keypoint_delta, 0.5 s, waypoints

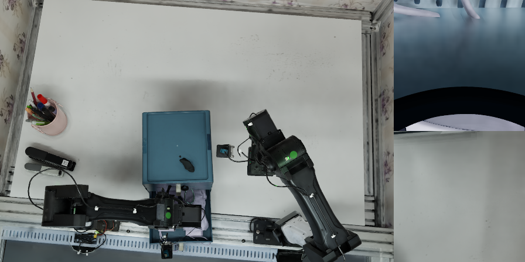R 151 1183 257, -14 96 23, 5 -22 97, 62. L -86 1419 110, 0 100 4, -100 0 -4, 48. Camera 1455, 0 97 26, 100 0 0

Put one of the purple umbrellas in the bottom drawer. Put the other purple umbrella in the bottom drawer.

R456501529500488546509519429 L500486500485501499514501499
